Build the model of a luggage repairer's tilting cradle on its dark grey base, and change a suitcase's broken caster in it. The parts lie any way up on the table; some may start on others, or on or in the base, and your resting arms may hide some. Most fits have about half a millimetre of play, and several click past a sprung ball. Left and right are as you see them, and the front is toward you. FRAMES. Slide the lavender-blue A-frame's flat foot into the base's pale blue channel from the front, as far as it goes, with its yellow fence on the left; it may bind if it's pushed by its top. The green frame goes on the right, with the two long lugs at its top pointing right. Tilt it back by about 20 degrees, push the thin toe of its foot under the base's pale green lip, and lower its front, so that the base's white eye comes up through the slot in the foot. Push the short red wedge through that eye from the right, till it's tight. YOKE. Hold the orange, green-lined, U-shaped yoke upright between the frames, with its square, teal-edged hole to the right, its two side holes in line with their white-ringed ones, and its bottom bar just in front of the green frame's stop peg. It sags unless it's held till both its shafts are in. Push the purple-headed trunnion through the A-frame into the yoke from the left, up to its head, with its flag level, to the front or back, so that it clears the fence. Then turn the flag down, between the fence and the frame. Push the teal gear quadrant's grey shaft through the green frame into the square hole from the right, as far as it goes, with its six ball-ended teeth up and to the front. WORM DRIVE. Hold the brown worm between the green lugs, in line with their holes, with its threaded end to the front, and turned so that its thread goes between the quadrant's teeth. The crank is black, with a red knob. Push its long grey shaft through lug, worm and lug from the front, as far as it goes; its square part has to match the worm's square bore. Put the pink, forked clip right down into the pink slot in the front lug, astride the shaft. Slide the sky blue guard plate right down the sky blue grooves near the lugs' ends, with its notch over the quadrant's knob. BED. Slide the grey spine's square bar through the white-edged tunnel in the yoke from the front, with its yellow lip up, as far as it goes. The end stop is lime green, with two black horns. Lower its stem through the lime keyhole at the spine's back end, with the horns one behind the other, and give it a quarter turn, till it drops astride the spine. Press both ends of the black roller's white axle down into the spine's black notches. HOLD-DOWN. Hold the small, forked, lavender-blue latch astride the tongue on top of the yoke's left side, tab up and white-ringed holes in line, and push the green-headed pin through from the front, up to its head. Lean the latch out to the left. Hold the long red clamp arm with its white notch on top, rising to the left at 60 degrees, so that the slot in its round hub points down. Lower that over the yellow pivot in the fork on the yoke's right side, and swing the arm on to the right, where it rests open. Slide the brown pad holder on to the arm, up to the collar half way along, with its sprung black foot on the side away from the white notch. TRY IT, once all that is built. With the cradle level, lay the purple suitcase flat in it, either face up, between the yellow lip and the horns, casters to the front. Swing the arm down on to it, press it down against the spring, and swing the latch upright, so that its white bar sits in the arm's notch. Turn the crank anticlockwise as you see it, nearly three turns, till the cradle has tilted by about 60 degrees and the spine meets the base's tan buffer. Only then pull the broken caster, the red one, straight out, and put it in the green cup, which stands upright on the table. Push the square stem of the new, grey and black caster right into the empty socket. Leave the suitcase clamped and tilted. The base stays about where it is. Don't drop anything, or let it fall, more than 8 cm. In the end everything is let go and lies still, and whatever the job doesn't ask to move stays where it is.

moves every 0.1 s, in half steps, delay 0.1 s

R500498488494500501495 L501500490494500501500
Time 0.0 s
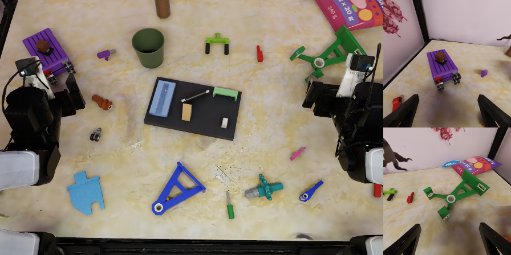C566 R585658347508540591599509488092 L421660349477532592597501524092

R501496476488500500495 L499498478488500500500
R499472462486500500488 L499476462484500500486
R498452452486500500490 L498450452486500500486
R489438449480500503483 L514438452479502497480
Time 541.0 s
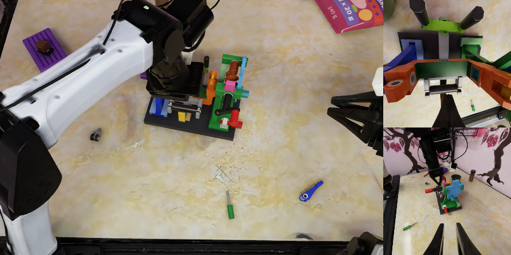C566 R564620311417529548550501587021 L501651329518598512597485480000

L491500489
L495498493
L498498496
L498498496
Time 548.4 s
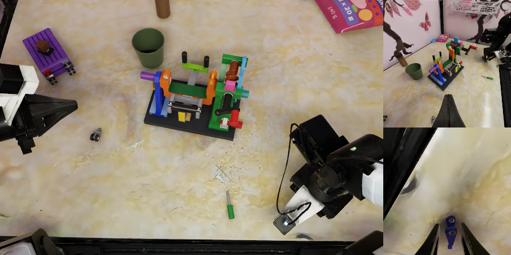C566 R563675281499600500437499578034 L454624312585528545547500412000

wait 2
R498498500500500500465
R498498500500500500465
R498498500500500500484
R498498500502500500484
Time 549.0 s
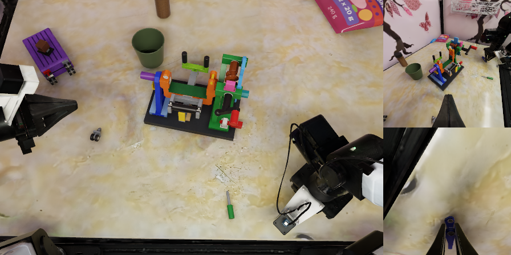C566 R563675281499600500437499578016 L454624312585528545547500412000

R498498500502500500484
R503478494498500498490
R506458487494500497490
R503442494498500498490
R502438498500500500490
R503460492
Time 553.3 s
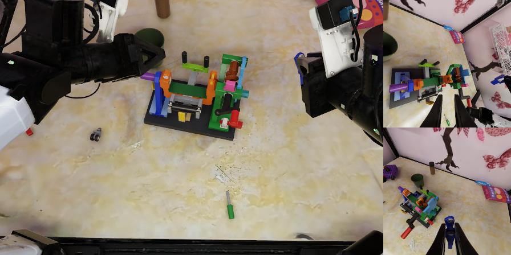C566 R549604325477551583596496529016 L492621336572550549567430473019

R475456572517558613490 L547454534492470471506
R476454568517556615490 L548452530492472469505
R478454563517552615490 L548450528492472467500
R481456559517550617490 L548450526492472467500
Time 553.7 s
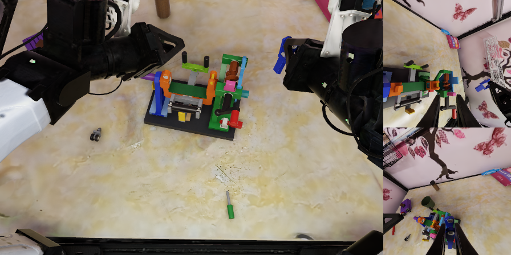C566 R546605333478542588591541503016 L500617337572546552560421486026

R485458556517548617490 L548448526493472465500
R486458550517544619490 L547446522493474465500
R488458546518540621490 L547446520491474463500
R489460540518538621490 L547444518491476463505
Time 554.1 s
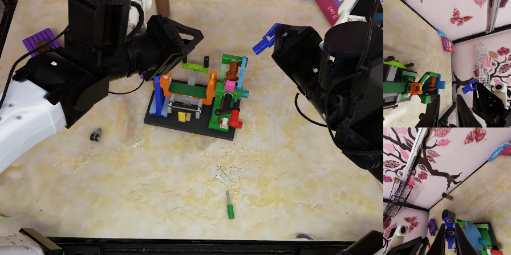C566 R543606339480532593559580485016 L509613338573541555550413498026

R490460536517534619490 L548442516491478461505
R494462531518530611490 L544446512493480463500
R497466527517526601490 L540450511493482465500
R499468520517522585490 L532454510496484470500
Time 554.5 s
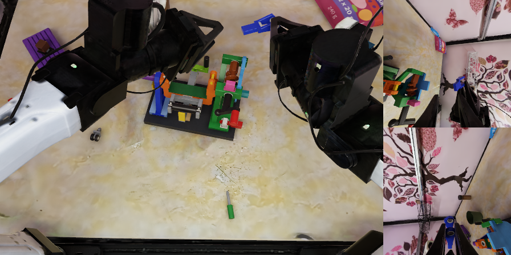C566 R541607342481522596511597480016 L517608337575535557537407508031

R498470516515518573490 L528456511496484472500
R501486510514514549490 L521460509501488478500
R503504508512510529490 L517466510502490482500
R505502505512508517490 L510472513504492487500
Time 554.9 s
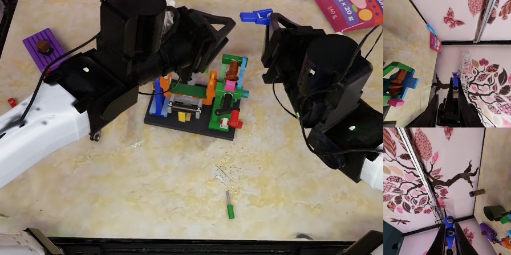C566 R540608344482516597481596481016 L521605336575531558528405514031

R503492506511506511490 L506474513507492489500
R503480506513506510490 L504476512507494491500
R503476506513506508490 L504478512507494493500
R503478506513506508490 L502478512507494493500
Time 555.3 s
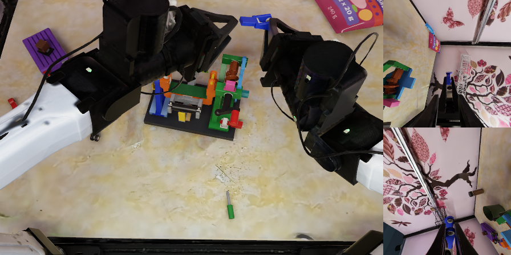C566 R540611344483516597479596481016 L522604337575530559525405516031

R502480504513506508490 L502478512507494493500
R502482504511506507490 L501482510507496495500
R500486502509504505490 L503486506505498495500
R500486502506502503490 L502492504
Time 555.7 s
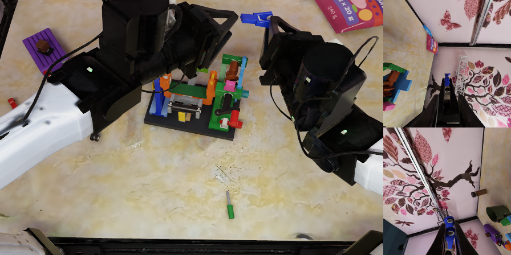C566 R540609344484513598477596484016 L522602338575527561523404514031

R500490502
R500496500
hold
hold
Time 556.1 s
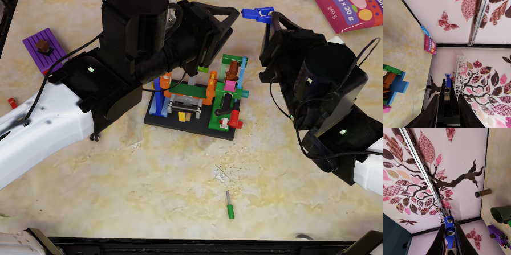C566 R541608345485509598475596487016 L523601338575525562522403513031

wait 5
L511504505500502502500
L522504511500504502500
L526506515500506502500
L521506507500506502500
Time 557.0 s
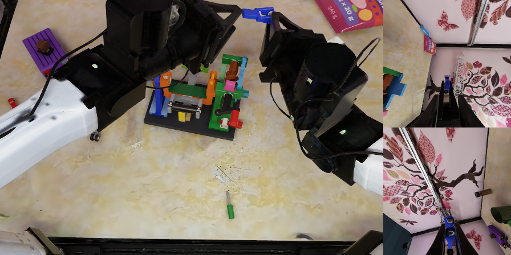C566 R541608345485509598475596487016 L524601340575525561522403513031

L517506504
L516502502
L519502504
L519504506
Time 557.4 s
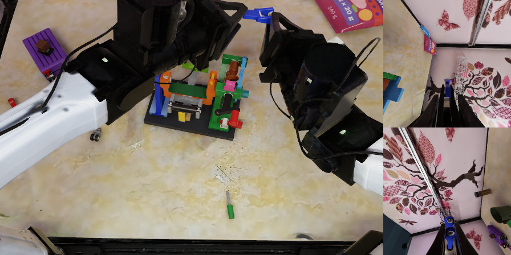C566 R541608345485510598475596487016 L527602342575526561522403513031

L519504506
L515500504
L510498501
L506496499
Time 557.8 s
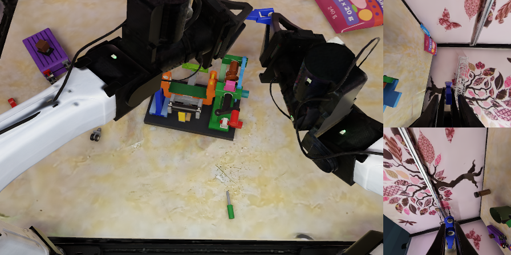C566 R541608345485510598475596486016 L529604343575527560523404514031

L504496498
L504496498
L504496498
L504496498
L504498498
L504498498
L504500498
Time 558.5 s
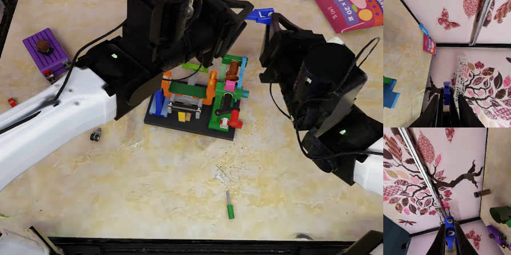C566 R541608345485510598475596486016 L529603343575526560522403513031

hold
hold
L500500498500500500469
L500500500500500500469
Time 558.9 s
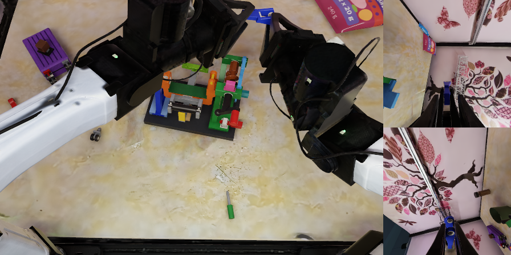C566 R541608345485510598475596486016 L529603343576526560523403512022

L500500500500500500487
L500498500500500500494
L500498500500500500494
L500498500500500500494
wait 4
R500500500500500502514
R500500500500500502511
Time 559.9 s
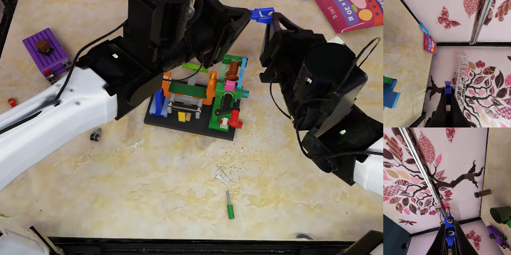C566 R541608345485510598476596487016 L529604343576526560524404512007

R500500500500500502509
hold
L498506500
L498506500
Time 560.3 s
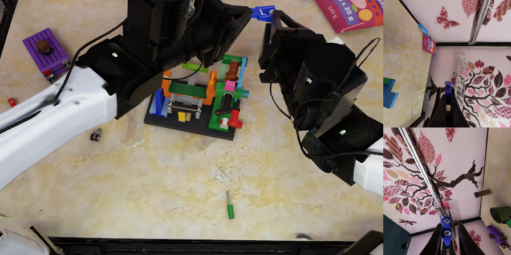C566 R541608345485510598475596487027 L530603343576526560523403512007

R504502485500502500500 L498504500
R509502473 L498504500
R510504464498502498500 L498504500
R507502473 L496504502
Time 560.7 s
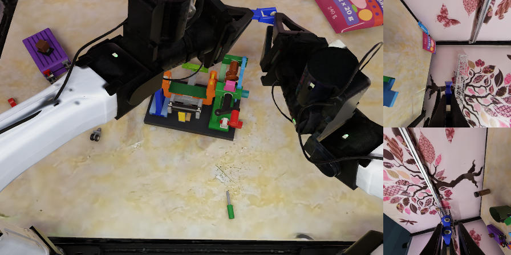C566 R541608343485510598475596487027 L530603342577526558523404512007

R503502477 L496502502
R504502481 L496504502
R503500479 L496506502
R505496479500502500500 L496506502
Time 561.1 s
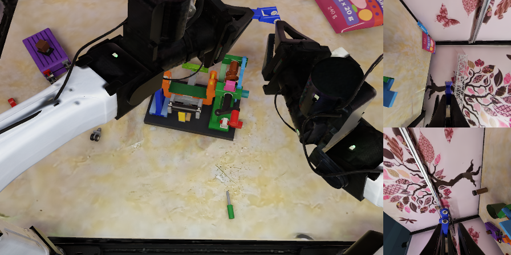C566 R541608339484511598476596486027 L530602342577525559523403512007

R505494479 L498506500
R505496479 L498506500
R504496485 L498504500
R503498492
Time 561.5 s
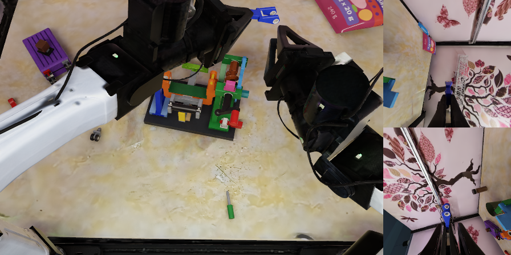C566 R542607336483510598475596486027 L530603343576526559523403512007

R503500496
hold
hold
hold
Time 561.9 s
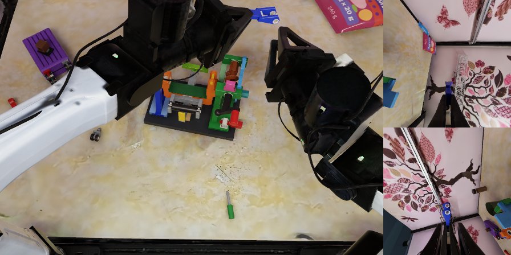C566 R542607335484511598475596486027 L530603343576526559523403512007

hold
hold
hold
hold
